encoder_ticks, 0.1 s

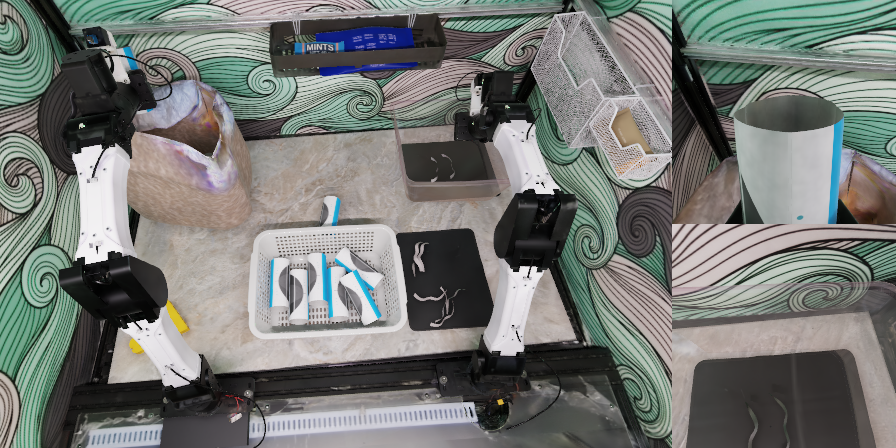R joints -6 128 121 -46 0 0, 577 -360 184, 62 -6 -78, -9 -100 0, 52. L joints 9 113 125 -32 0 0, 569 397 400, 93 15 -34, 16 -99 0, 40. Camera -88 15 919, 49 -2 -87, -7 -100 -2
1984,3502,3428,1530,2044,2043,52,2154,3329,3465,1686,2045,2046,40

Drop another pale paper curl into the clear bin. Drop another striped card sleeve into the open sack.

1984,3502,3428,1530,2044,2043,52,2154,3329,3464,1687,2046,2047,39
